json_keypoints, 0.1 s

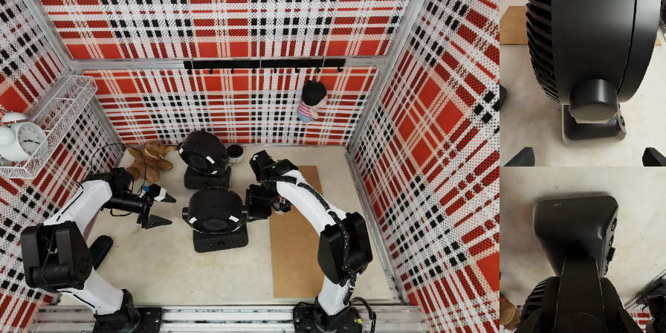R 291 -68 170, -4 45 -89, -100 -8 0, 53. L 288 191 189, 3 -86 -51, -100 -2 -1, 75. Camera -109 -80 902, 63 1 -77, 0 -100 -1
{"right": {"points": [295.9, -121.7, 277.2, 327.4, -65.4, 169.6, 255.0, -71.1, 170.0]}, "left": {"points": [284.5, 294.5, 249.7, 240.3, 189.8, 188.5, 334.9, 192.1, 189.6]}}

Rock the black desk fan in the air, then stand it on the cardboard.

{"right": {"points": [295.7, -121.6, 277.3, 327.3, -65.5, 169.7, 254.8, -71.2, 170.0]}, "left": {"points": [288.2, 275.4, 240.4, 245.1, 172.1, 176.1, 340.4, 174.7, 178.7]}}
